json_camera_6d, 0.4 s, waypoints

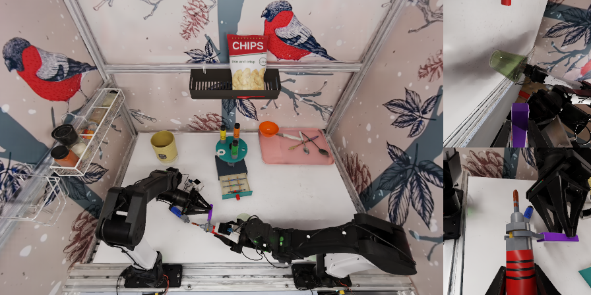R -10 304 741, -86 3 52, 25 -85 46, 26. L -55 239 792, 90 41 12, 40 -72 -56, 15. Camera 885, 0 -65 -76
{"right": {"position": [-0.010, 0.304, 0.741], "rotation": [-0.452, -0.525, -0.721, 0.253, -0.851, 0.461], "gripper": 0.026}, "left": {"position": [-0.055, 0.239, 0.792], "rotation": [0.149, -0.556, 0.818, 0.401, -0.722, -0.564], "gripper": 0.015}}

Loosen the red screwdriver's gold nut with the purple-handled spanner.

{"right": {"position": [-0.010, 0.298, 0.745], "rotation": [-0.512, -0.314, -0.799, 0.346, -0.927, 0.143], "gripper": 0.000}, "left": {"position": [-0.062, 0.248, 0.803], "rotation": [0.050, -0.358, 0.932, 0.405, -0.846, -0.347], "gripper": 0.000}}
